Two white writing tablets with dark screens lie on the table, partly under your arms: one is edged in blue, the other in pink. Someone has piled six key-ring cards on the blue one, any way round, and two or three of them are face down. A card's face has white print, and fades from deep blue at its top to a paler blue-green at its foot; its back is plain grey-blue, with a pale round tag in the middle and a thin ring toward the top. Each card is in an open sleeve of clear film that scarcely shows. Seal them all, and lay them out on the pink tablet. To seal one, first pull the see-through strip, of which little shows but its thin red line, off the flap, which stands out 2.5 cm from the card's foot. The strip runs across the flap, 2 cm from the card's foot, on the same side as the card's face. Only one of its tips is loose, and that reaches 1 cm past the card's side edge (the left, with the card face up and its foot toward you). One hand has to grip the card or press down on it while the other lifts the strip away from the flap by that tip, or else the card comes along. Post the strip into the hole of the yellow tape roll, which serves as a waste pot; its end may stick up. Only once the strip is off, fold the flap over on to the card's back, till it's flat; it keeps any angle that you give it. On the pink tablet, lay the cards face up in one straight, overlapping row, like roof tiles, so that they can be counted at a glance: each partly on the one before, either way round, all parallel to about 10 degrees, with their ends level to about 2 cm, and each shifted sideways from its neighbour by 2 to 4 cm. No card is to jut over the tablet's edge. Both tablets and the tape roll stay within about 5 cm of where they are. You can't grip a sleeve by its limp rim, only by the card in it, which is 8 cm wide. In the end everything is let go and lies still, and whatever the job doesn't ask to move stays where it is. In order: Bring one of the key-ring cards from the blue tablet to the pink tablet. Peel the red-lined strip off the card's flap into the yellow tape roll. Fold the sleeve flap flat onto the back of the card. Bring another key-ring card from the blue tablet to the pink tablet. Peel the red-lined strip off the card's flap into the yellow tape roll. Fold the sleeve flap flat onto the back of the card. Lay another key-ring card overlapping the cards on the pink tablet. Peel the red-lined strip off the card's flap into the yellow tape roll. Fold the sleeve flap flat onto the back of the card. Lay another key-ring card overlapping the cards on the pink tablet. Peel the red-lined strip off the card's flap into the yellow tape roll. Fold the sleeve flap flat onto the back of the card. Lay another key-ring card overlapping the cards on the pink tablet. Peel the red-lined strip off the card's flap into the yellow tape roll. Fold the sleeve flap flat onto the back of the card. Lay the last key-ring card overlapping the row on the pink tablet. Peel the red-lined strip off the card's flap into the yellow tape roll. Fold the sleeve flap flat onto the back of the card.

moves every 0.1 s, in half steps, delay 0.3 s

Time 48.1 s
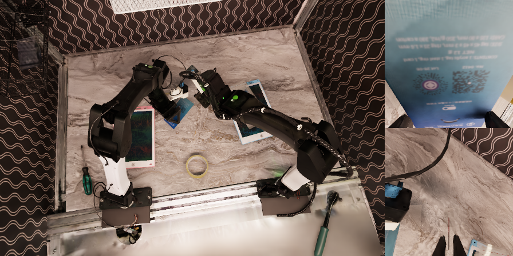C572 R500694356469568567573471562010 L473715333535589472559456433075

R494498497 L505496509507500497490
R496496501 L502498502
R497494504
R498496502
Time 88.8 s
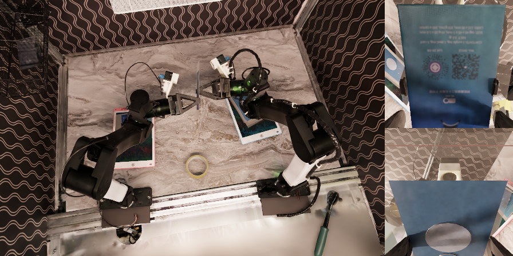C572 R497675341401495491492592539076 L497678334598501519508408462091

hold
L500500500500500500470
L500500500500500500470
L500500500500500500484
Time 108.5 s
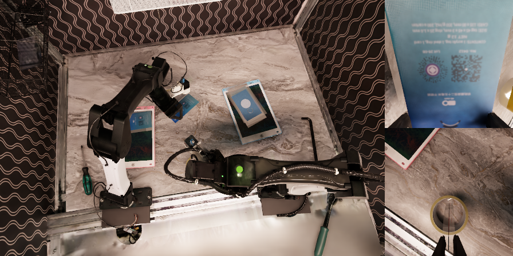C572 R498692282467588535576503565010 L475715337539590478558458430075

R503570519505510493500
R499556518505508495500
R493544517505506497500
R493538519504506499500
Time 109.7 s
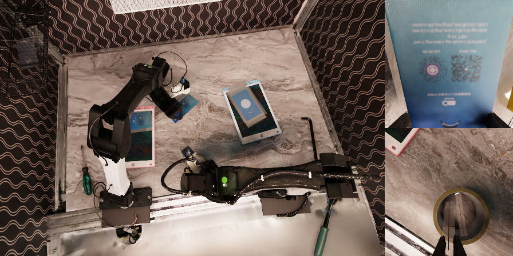C572 R495708278469589534577502564010 L475715337539590478558458430075

R510520516504502490500
R510518516504502490500
R510518516504502490500
R510518514504502490500
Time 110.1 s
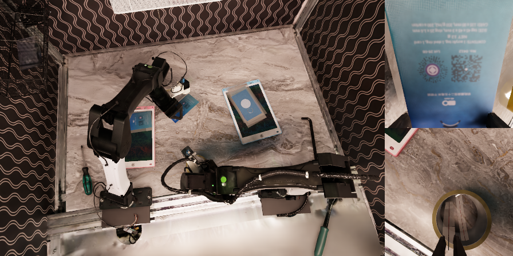C572 R495709279468588534577503564010 L475715337539590478558458430075

R510514512503502492500
R509508508503502494500
R507504505
R508504503
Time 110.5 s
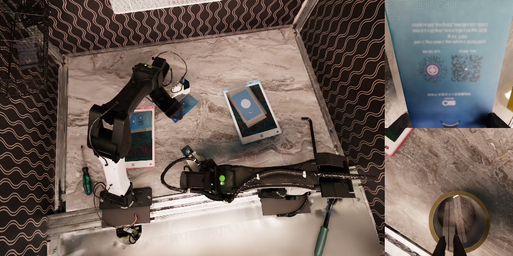C572 R495711280470589535577501563010 L475715337539590478558458430075

R506504503
R504502501
hold
hold
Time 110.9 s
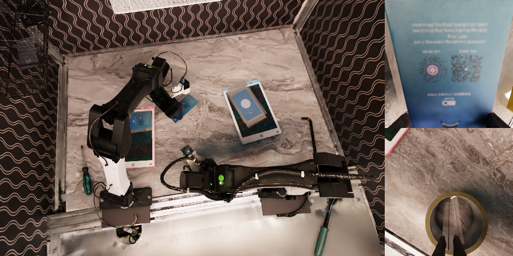C572 R495711281472589536578500563010 L475715337539590478558458430075

hold
hold
hold
R500500500500500500514
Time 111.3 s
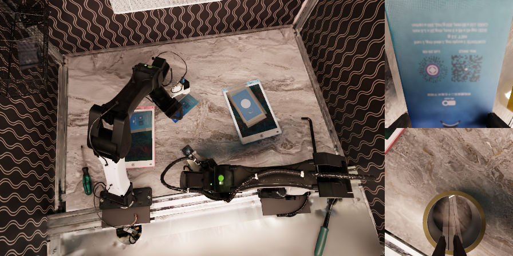C572 R496711281473589536578498563010 L475715337539590478558458430075

R500500500500500500513
R500500500500500500509
hold
hold
hold
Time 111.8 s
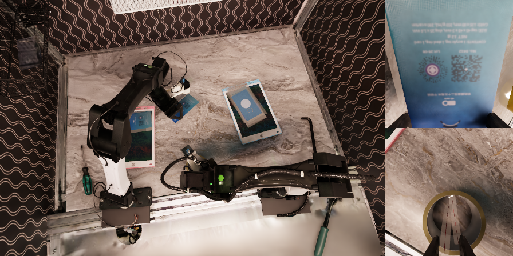C572 R496711281473589536578498563022 L475715337539590478558458430075

R499468518504498503500
R500436538507498505500
R497434566513498508500
R491434582518496515500
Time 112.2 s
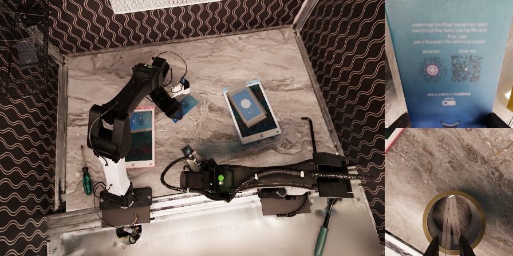C572 R496711281473589536578498563022 L475715337539590478558458430075

R490450584520492515500
R486462585519490517495
R486468585521488518495
R485470583521488518500
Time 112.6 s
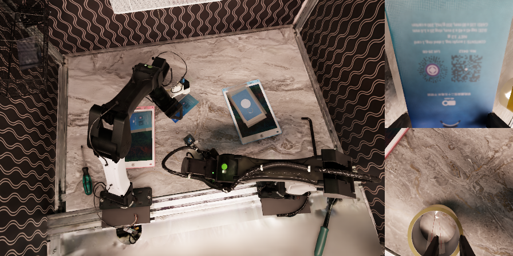C572 R497706291473587541579496561022 L475715337539590478558458430075

R479464582521486520494
R474460585523486522495
R473460581521486522500
R473460581522484524500
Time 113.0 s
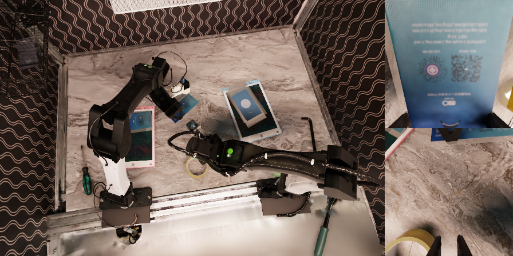C572 R499705305471583548579493561016 L475715337539590478558458430075

R470462582522484524500
R471464580521484522500
R466462582523484522495
R464466583523482522495
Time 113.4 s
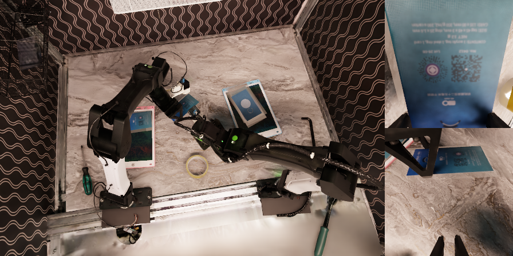C572 R499704320466577555578491561013 L475715337539590478558458430075

R466470582521482522500
R468472582521484520495
R469474576521484520495
R467474568521484520500
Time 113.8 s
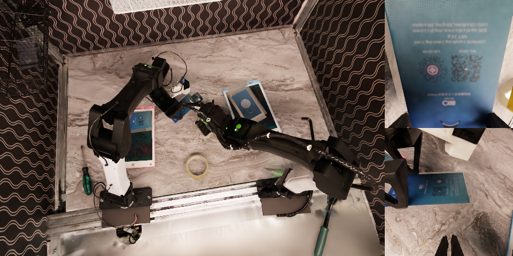C572 R499702333461570560578490562006 L475715337539590478558458430075

R467468551519484519500
R467474539515486519500
R471480528514486516505
R474488524510488514500
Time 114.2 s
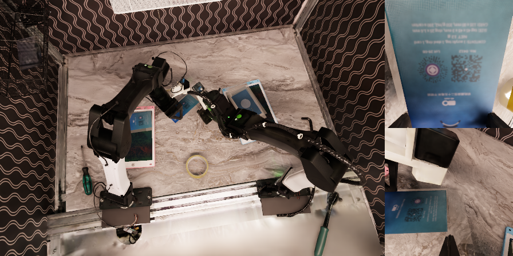C572 R500704345458565564577488563000 L475715337539590478558458430075

R479490519508490511500
R481492515508490511500
R482492513506490511500
R484494514506492511500
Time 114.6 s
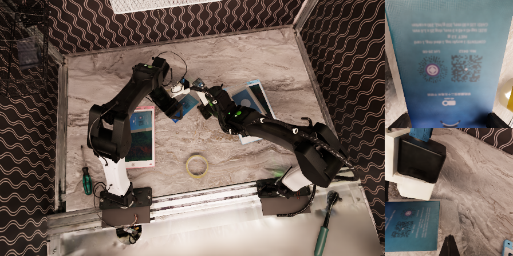C572 R499704350456562565576488564000 L475715337539590478558458430075

R484496514506492511500
R482494509506492511500
R483488507506492511500
R481482505507492509500
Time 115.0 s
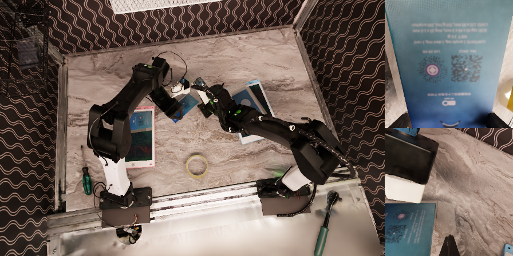C572 R500706352455561565576488564000 L475715337539590478558458430075

R481480503507492509500
R481482503505492509500
R481482503505492509500
R484484501505494509500
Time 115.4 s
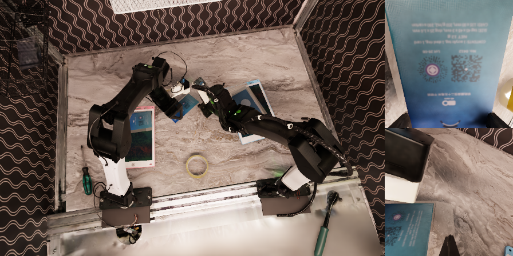C572 R500707353454561565576488564000 L475715337539590478558458430075

R488488502503496507500
R494492501
hold
hold
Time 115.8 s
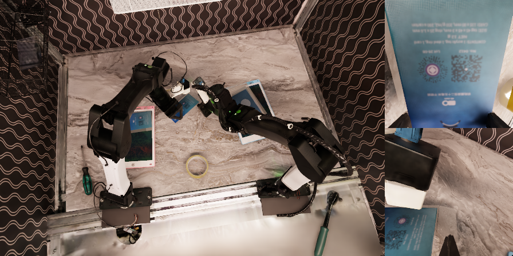C572 R498706353451558565575489566000 L475715337539590478558458430075

hold
hold
R511518496
R517534493500504500500
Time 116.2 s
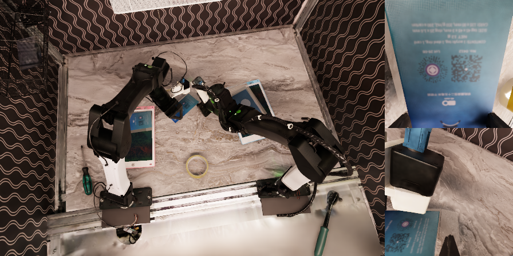C572 R497705353449557565574490567000 L475715337539590478558458430075

R525552486
R523560483
R516546488
R511536492
R504514499
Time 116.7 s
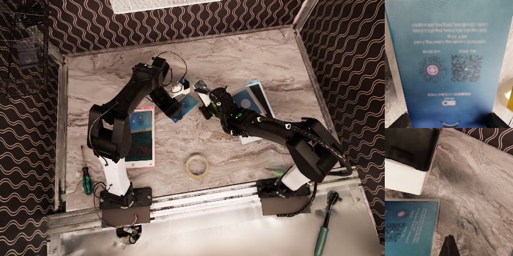C572 R500710351450557565574490566000 L475715337539590478558458430075

R502500502
R500498502
hold
R497506493
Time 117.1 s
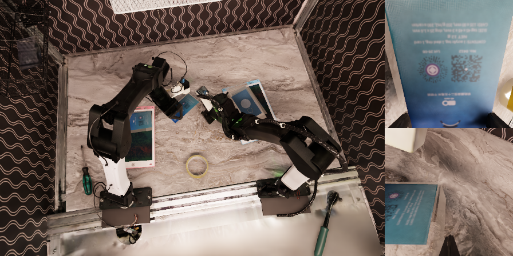C572 R501716350450558565574490566000 L475715337539590478558458430075

R492508487
R483510479
R478508474
R478506476
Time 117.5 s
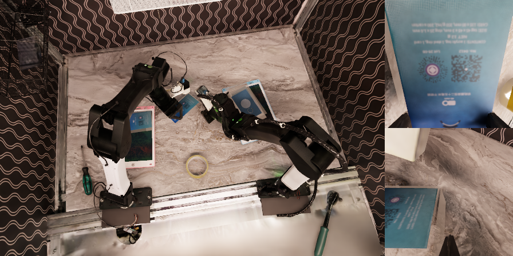C572 R501715350450557565574490566000 L475715337539590478558458430075

R478504476
R474504475
R474504475
R473498479
